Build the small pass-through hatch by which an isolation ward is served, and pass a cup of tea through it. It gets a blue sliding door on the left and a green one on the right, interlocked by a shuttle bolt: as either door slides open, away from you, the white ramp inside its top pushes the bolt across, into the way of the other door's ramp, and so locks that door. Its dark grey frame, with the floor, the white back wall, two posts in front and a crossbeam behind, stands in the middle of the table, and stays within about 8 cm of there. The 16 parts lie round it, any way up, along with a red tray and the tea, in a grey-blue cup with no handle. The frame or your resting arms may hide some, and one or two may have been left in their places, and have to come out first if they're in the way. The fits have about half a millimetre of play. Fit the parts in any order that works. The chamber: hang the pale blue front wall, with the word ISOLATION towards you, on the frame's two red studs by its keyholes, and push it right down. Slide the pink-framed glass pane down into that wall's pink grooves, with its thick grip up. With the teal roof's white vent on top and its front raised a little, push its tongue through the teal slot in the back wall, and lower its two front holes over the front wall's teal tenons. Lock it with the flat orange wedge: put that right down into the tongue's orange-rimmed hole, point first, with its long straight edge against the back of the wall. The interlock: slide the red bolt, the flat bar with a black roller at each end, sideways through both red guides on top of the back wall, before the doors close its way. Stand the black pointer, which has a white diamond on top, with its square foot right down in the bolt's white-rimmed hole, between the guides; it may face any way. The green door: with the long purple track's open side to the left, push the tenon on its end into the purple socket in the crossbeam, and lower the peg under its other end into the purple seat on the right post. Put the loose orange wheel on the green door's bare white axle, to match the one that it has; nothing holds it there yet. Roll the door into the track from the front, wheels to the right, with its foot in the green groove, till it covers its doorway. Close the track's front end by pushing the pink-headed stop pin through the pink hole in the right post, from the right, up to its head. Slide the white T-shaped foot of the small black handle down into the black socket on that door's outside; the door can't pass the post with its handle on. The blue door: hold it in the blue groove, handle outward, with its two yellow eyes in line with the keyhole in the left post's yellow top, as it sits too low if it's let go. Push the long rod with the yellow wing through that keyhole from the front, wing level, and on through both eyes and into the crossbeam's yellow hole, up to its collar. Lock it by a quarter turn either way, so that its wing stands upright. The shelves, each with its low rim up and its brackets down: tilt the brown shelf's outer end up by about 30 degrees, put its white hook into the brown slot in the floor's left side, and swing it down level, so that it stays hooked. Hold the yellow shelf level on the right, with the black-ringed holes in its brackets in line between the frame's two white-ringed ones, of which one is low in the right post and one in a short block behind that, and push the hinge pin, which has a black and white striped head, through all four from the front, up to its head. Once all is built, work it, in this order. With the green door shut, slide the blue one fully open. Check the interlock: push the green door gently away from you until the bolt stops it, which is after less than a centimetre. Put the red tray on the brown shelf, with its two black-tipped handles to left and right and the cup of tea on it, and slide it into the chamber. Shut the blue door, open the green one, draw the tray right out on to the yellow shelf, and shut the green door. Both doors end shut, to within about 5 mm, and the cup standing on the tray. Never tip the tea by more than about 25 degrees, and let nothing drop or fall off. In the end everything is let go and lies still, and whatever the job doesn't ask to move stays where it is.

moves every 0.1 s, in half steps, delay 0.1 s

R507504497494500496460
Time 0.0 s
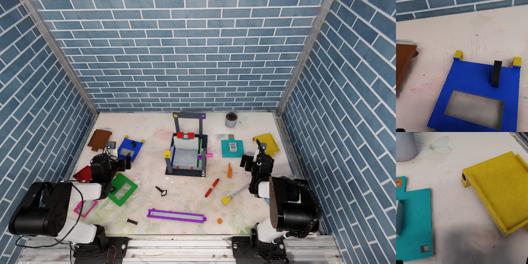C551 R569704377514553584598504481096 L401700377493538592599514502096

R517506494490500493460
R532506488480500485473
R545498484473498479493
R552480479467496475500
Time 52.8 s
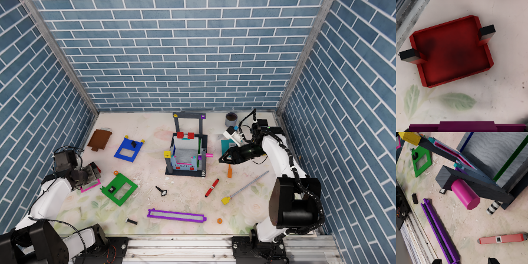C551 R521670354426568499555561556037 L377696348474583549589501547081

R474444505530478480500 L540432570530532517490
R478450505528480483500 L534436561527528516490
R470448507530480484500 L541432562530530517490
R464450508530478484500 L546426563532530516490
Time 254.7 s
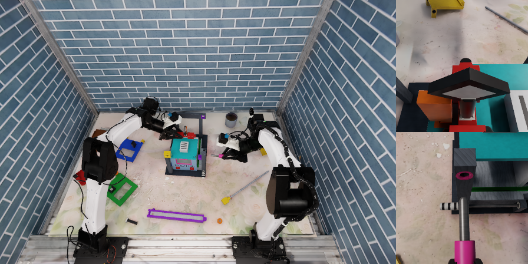C551 R525678360436577505509501600014 L478683393588548494494500400037

L502496499
L502490499
L502488499
R508508514 L488480503
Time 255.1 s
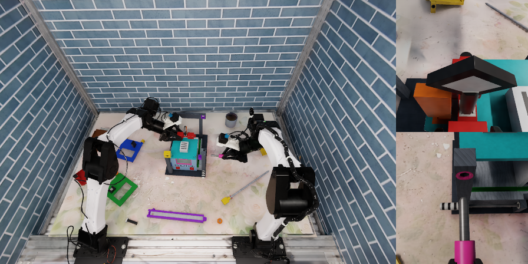C551 R525678360436577505509501600014 L478684393587549494494498400038

R518516525501504497490 L475474507
R533530544500506496490 L463468506
R544538555501506493490 L451468504
R545538556505504491490 L451472503
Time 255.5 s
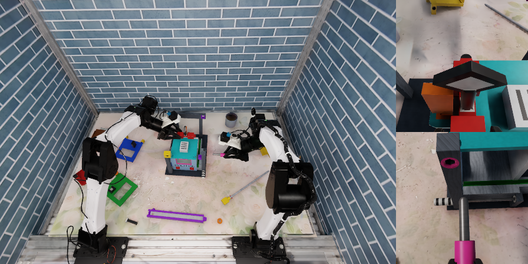C551 R529681365436577505512503599014 L475680394587549495494500400038

R552540556506504489490 L462474498
R556542551505504487490 L472478495500504496500
R560544556507504486490 L479480492499504494500
R566548554504504485490 L486484493499504494500
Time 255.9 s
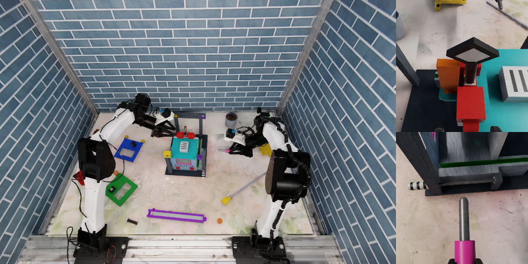C551 R537687374438578508516502599014 L469678394586550495494500400038

R568552548503504483490 L489486496499502494500
R569550546502504484490 L495486498501502493500
R568556539502502484490 L497488499501502493500
R567560536501502487490 L497488499501502493500
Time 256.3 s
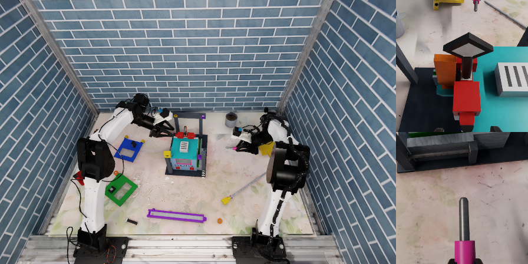C551 R547695381441580510519502598014 L468678394586550494494499400038

R562562531501502487490 L497488499501502493500
R550568523501500487490 L498488501502502495500
R537568518501498488490 L500492500
R523554512502498490490 L502494499
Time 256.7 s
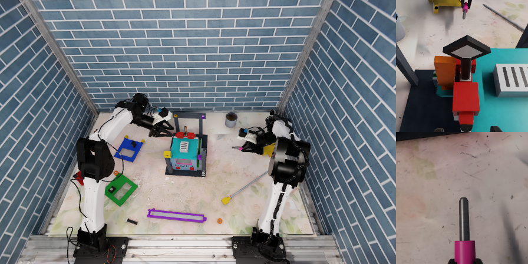C551 R555705385444582510521502598014 L468676394588548494493500400038

R514550507502498490490 L502498499
R511546504502498490490
R508550499499500492490
R507546492497500493490
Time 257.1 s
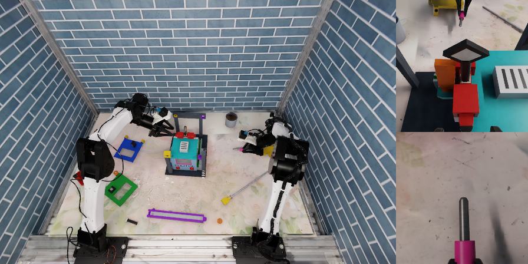C551 R555709387445582512520499598014 L468676393588548494493500400038

R505544491495500494490
R505540491495500494490
R505540491496500495490
R504542489495500494490
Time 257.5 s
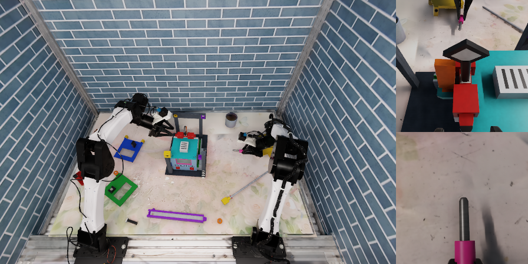C551 R556712388445582513520499598014 L468676393588548494493500400038

R504540489495500494490
R504540489496500495490
R504534489496500495490
R503530488494500496490
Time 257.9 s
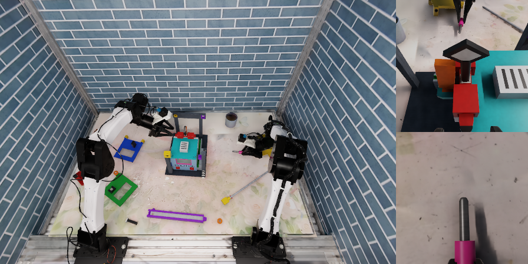C551 R556715387445583513520498598014 L468676393588548494493500400038

R504524489494500496490
R504522489496500495490
R504520489496500495490
R504520489496500495490
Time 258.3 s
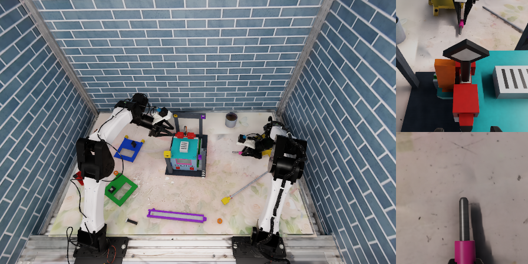C551 R556716387445583513520499598014 L468676393588548494493500400038

R504516489496500495490
R503512492
R503508497
R501504497
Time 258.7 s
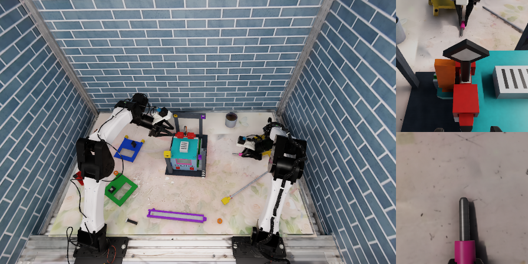C551 R556717386447584511520500598014 L468676393588548494493500400038

hold
hold
R500502500497500499514
R500502500497500499514
R500502500497500499512
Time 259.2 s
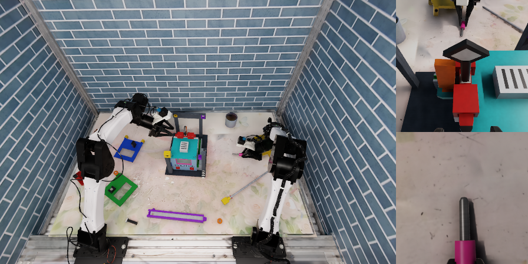C551 R556718386447584511520500598027 L468676393588548494493500400038

hold
hold
hold
R508488499 L510498484498502505517
R515476495 L523498468497502512517
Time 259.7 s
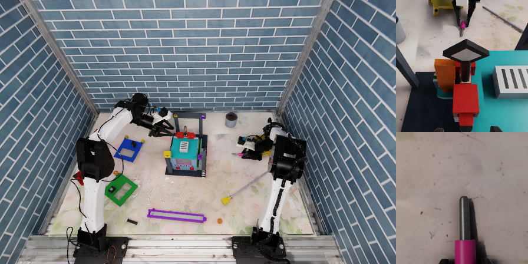C551 R556718386447584510520501598027 L468676393588548494493500400046

R524464494 L524480447496500521509
R531454495 L525460425499500527500
R531448495 L519440421503498527500
R525452493 L506428421508494527500
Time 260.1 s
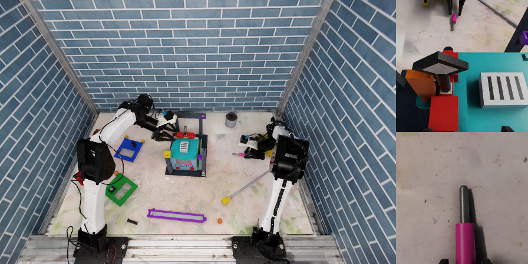C551 R561714386447585510521502598027 L473674385582556491491498400054

R518456492 L498436422506492528500
R515456493 L497450420505490531500
R510460498505498502500 L499466415503492531500
R506466499507498501500 L503478409503492531500
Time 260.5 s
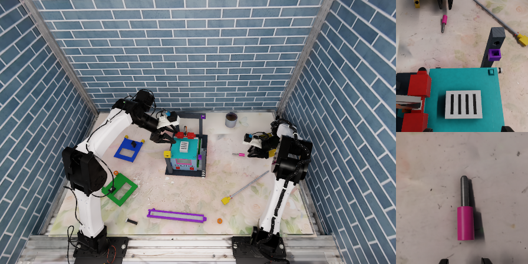C551 R563711385447584509521503598027 L475663373575566496492503400054

R502474499507498501500 L503482409503492531500
R500474500507498501500 L506498412503492531500
R501474502507498501500 L508512415503492531500
R501474502507500501500 L509528417503494531500
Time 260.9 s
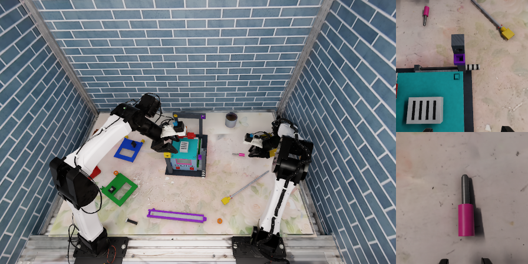C551 R563711384447584508520503598027 L479661358565576497491503400054

R501476502506500499500 L511538427502494530500
R500476504506500499500 L512544435503494527500
R500478504 L512546440504494524500
R499486503 L504530465506494517500
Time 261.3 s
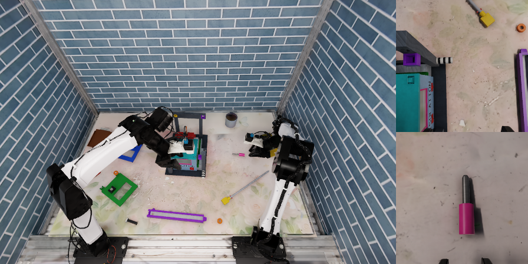C551 R564709384447584509520502598027 L483669344552585494489499401054

R499492503 L502530466505494515500
R499498503 L501534462506494517500
L500550447503496521500
R499498503 L501534458505498515500
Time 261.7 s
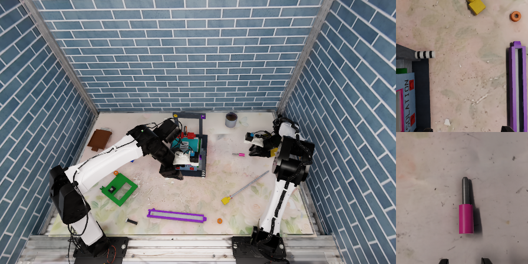C551 R564708384447584510520501598027 L484676337543590492489497401054

L496534462505496515500
L491536460506496517500
L486548449505496522500
L490534458506498517500
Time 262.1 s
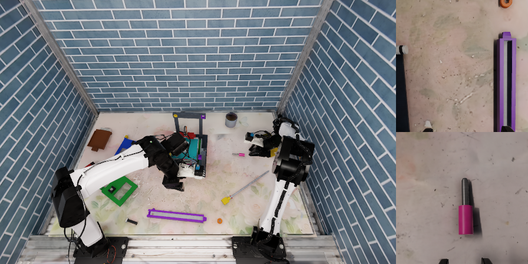C551 R564708384447584510520501598027 L484684328534594491488495401054

L483534462508496518500
L475538463509494520500
L465552452508494527500
L473536464507496521500
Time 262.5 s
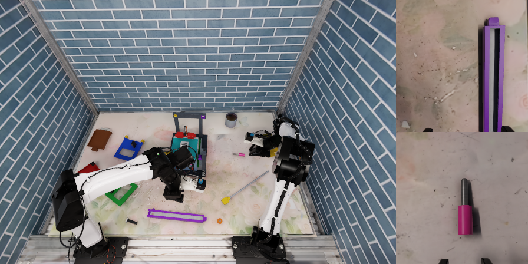C551 R564708384447584510520501598027 L482692320522597491488494401054

L471528474510496517500
L465526481512494517500
L460530479511494519500
L463524477510496517500
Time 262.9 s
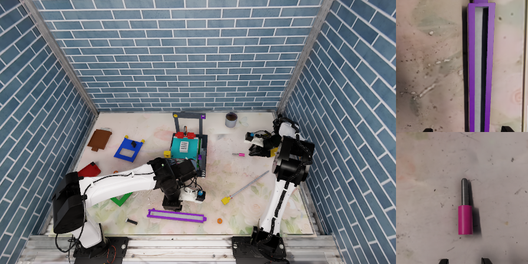C551 R564708384447584510520501598027 L479697315513599493488494401054

L470516483510496513500
L476510491510496508500
L478508495510498507500
L479506496510498507500
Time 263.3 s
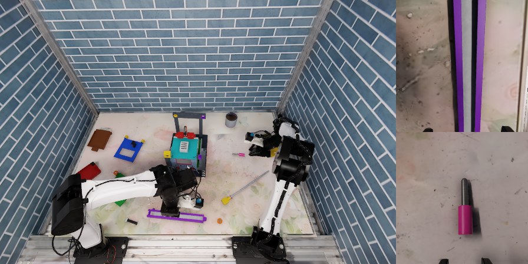C551 R564708384447584510520501598027 L476700312507600495489496401054

L478508495510498507500
L478508495510498507500
L477508493508498507500
L480506496507498506500
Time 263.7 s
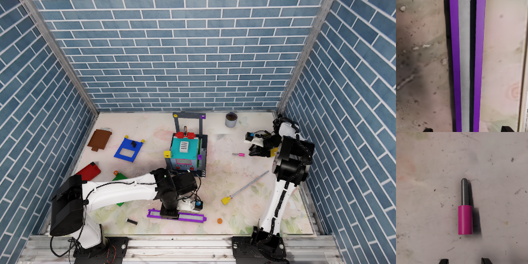C551 R564708384447584510520501598027 L475702311505600497489498401054

L484502498506498504500
L485498500505498502500
L487496501505500502500
L487496501505500502500
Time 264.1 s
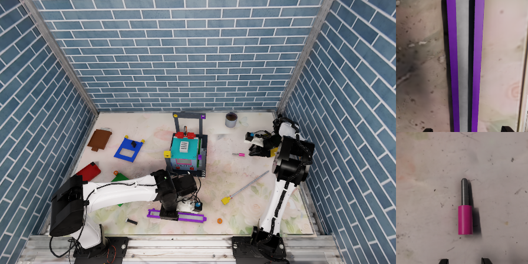C551 R564708384447584510520501598027 L474703311504600498490498401054

L489496500
L491498500
L495500498
hold
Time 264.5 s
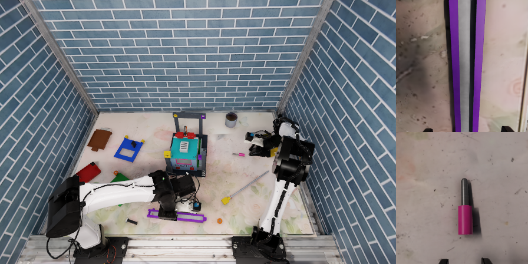C551 R564708384447584510520501598027 L473702311504600500490501401054

hold
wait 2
L498516501
L496528502
L499546503
